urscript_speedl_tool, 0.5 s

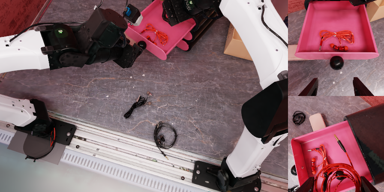R 94 465 471, -31 81 49, 86 2 51, 66. L -33 516 387, 49 65 58, 76 0 -65, 52. Camera 704, 0 92 40, 100 0 0

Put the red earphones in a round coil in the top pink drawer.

speedl(in_tool([0.036, 0.000, 0.054, 0.01, -0.02, -0.01]), a=5) # right
rq_move(119) # right
speedl(in_tool([0.000, 0.000, 0.000, 0.00, 0.00, 0.00]), a=5) # left
rq_move(108) # left
